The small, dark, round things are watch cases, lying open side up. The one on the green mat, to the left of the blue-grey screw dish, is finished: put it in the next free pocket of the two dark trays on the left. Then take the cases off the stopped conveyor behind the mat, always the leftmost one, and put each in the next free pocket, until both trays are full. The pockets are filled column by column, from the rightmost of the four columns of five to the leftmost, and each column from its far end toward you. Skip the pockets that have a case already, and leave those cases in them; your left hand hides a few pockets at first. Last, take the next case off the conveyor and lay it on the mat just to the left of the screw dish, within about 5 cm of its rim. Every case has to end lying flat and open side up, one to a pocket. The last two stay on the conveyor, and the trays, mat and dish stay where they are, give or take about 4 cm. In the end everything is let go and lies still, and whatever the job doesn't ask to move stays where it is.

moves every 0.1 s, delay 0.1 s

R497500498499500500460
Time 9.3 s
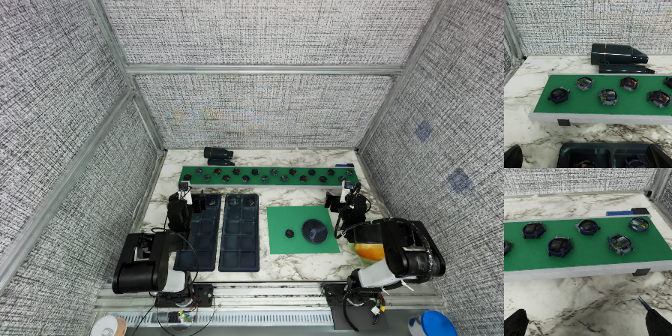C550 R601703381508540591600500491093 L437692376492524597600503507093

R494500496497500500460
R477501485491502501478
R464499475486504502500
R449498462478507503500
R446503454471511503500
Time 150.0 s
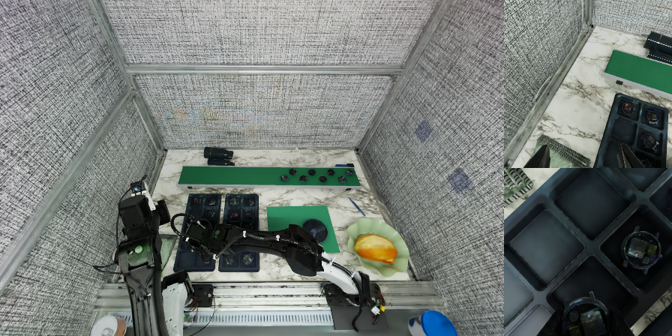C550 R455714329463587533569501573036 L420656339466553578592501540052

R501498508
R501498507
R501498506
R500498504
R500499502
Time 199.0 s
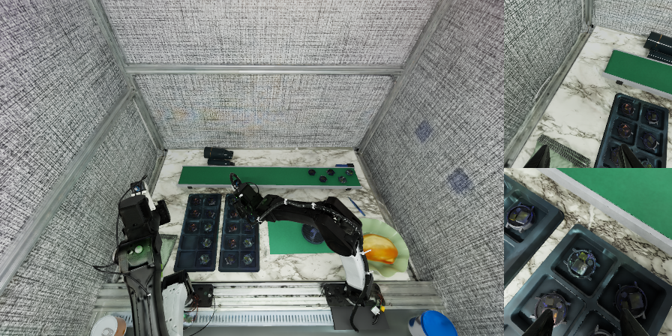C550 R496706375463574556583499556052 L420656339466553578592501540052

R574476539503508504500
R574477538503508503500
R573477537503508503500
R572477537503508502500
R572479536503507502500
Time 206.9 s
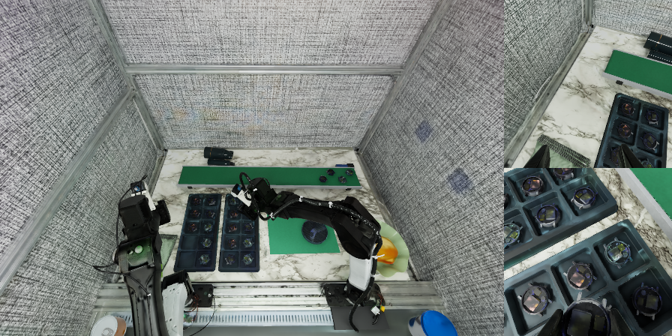C550 R485702359438574527542502591036 L420656339466553578592501540052

R423496452501476500490
R424496451500476500490
R427499450500476499490
R430500450500476498490
R442504456499479498490
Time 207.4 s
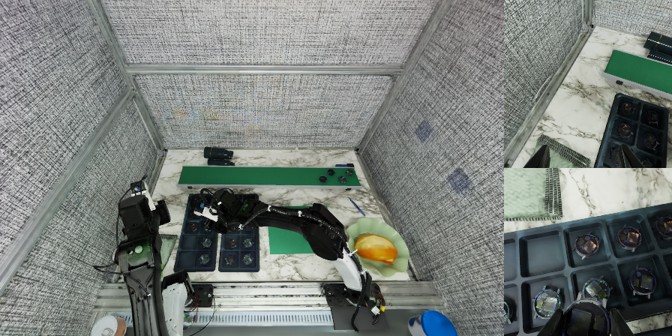C550 R452702341431572508512501599036 L420656339466553578592501540052

R454509462499482497490
R475518475499488496490
R486525486499493496490
R495528493499496496490
R494525498
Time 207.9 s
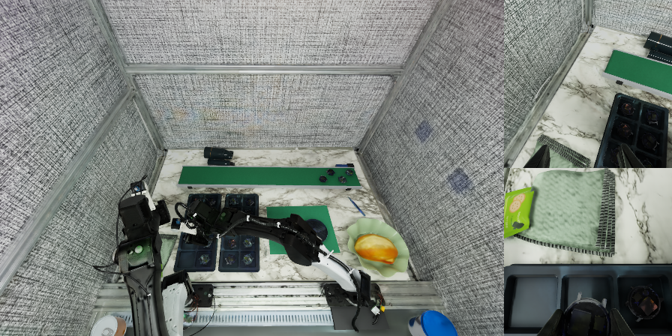C550 R439710331433574497498502600036 L420656339466553578592501540052

R494515498
R493504499501498502490
R492494499501498504490
R492491499501498504490
R493492499501498504490
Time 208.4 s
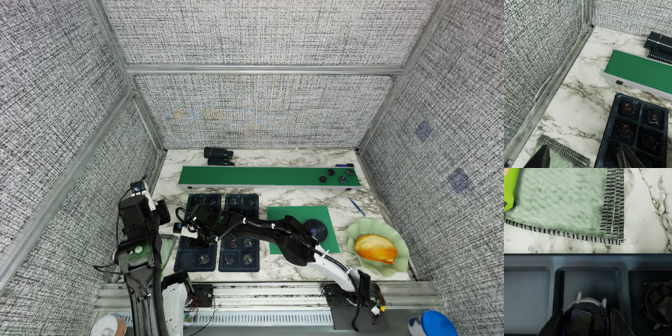C550 R439716331435575496497503600036 L420656339466553578592501540052

R493492499501498503490
R494493499501498503490
R494493499501499503490
R496496499
R498498500
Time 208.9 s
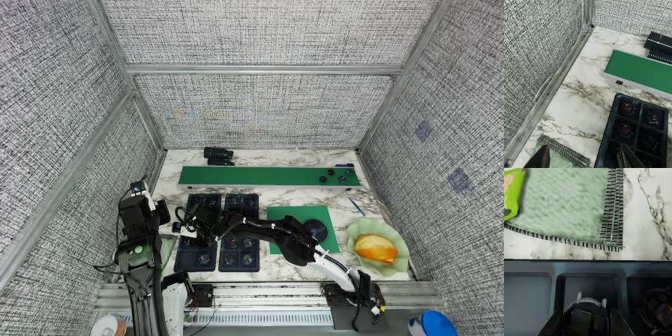C550 R438714331433574496496502600036 L420656339466553578592501540052

hold
hold
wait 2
R500504499
R499507499
R498512500
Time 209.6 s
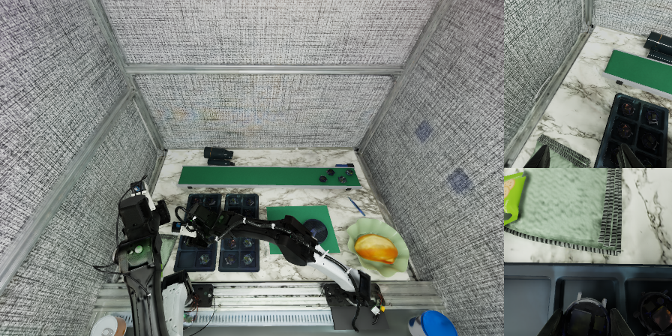C550 R437714331432573496496501600036 L420656339466553578592501540052

R498518500
R498520500
R499517499
R499510499
R499503500
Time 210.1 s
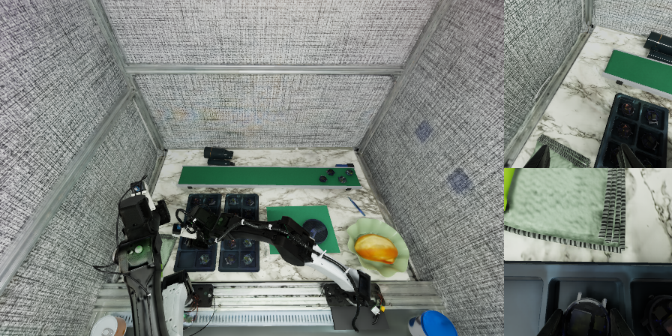C550 R437719331432574496496502600036 L420656339466553578592501540052

hold
R499502499
R500502499
R500502499
R500502499
R500502499
R500502499
R500502499
R500502499
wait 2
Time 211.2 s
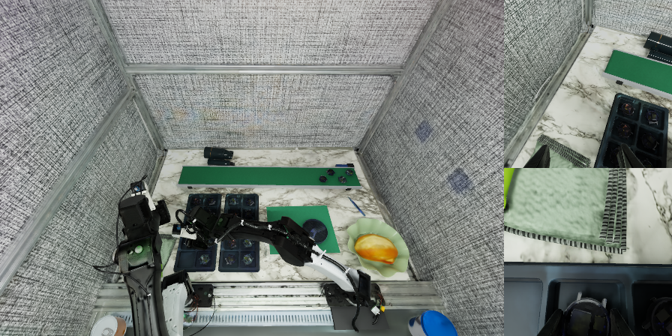C550 R436719331432573496496502600036 L420656339465553578592501540052

hold
hold
R500500501500500500514
R500500501500500500508
hold
hold
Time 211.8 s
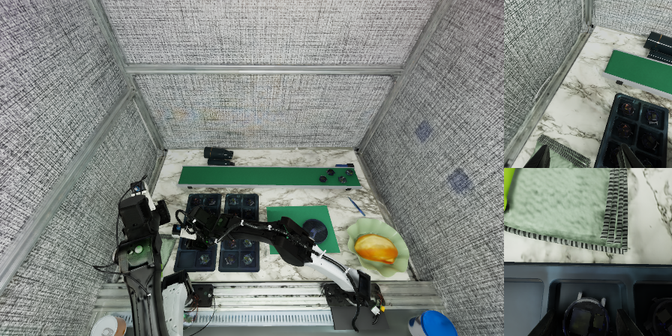C550 R436719331432573496496502600044 L420656339465553578592501540052

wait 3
R501496501
R502493500
R505482499
R508471498
R512460498
R514447498
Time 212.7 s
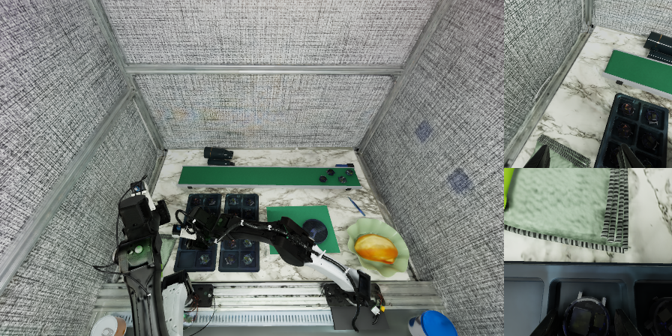C550 R437719331433574496496502600044 L420656339465553578592501540052

R524441504501504501509
R533443509501506501509
R553459520501513500505
R566473533501518499500
R576482543501523499500
